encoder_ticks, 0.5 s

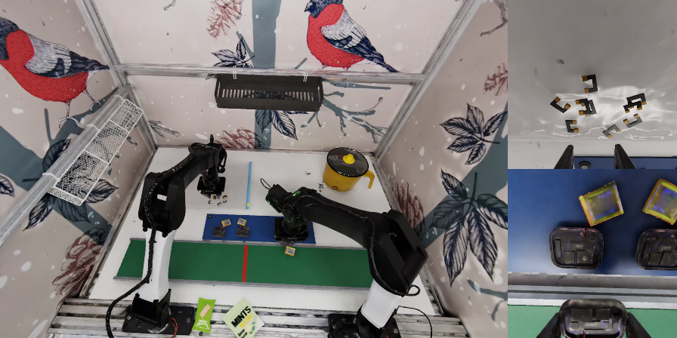R joints 42 105 74 -59 1 40, 247 -85 63, 1 1 -100, 3 -100 -1, 49. L joints -13 130 109 -69 1 -14, 425 203 46, -2 0 -100, 0 -100 0, 34. Camera -82 29 809, 66 2 -75, 4 -100 1
2528,3238,2893,1374,2060,2505,49,1900,3528,3284,1264,2058,1894,34

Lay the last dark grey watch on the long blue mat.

2539,3420,3165,1275,2057,2526,38,1900,3528,3284,1264,2058,1894,34
